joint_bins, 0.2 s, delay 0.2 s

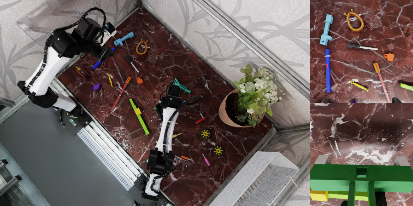R joints 33 126 113 -84 -10 47, 321 -61 101, -18 10 -98, -25 -97 -5, 27. L joints 1 87 110 -83 1 1, 330 306 325, 50 -1 -86, 0 -100 1, 60. Camera 179 -152 1166, 15 15 -98, 71 -70 0

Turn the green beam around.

130 128 129 129 132 103 0 128 128 128 128 128 128 164
